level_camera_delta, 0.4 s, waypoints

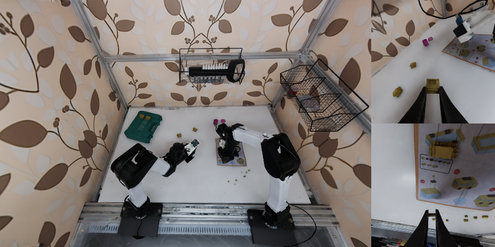R 196 840 396, -8 98 -19, 99 10 9, 13. L 17 800 471, 58 43 69, 62 32 -72, 24. Camera 881, -3 78 63, 100 4 0

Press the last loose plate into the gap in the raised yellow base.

R445450531500560517487 L500500500500500500476
